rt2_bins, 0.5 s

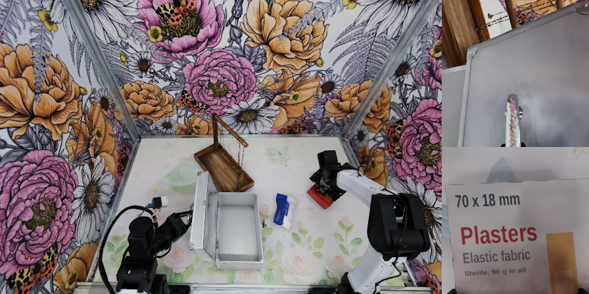R 398 -347 62, 32 -30 -90, -81 -59 -9, 82. L 215 194 200, 71 -65 -27, -2 -40 92, 8. Camera -71 75 892, 64 3 -77, 2 -100 -3

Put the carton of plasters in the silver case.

0 106 114 132 177 76 110 46 129 128 130 128 126 127 255
